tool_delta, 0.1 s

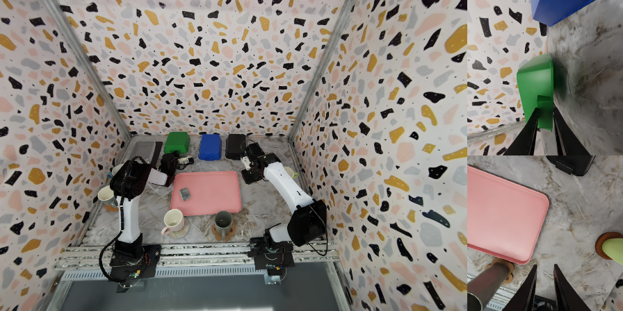R 115 721 460, -13 95 29, 91 1 41, 25. L -312 821 689, -6 27 96, 0 96 -27, 21. Camera 891, 4 76 64, 100 -5 0

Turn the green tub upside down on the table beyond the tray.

R500500500500500500501 L507510503500505500479
